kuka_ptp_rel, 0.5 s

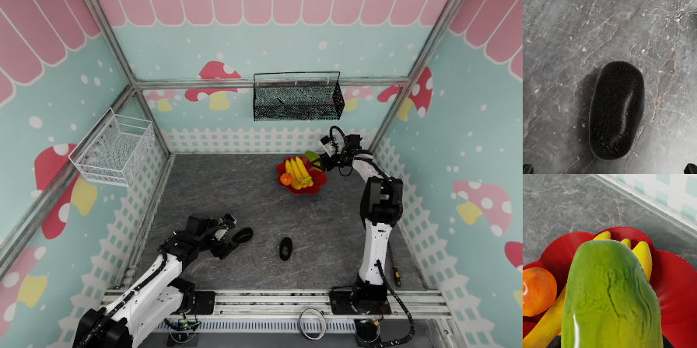R joints -5 134 113 -33 -48 -30, 569 -220 131, 43 72 -55, 74 -63 -24, 51. L joints -20 48 22 -22 21 21, 210 166 90, 45 -53 -72, -76 -65 0, 84. Camera -131 36 890, 63 0 -77, 0 -100 0

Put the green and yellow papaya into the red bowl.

R: PTP_REL {A1 0.49, A2 3.38, A3 -7.24, A4 11.63, A5 -0.22, A6 1.18}
R: GRIP(10.1)
L: PTP_REL {A1 -0.92, A2 25.26, A3 1.71, A4 19.35, A5 6.34, A6 9.48}
L: GRIP(84.9)
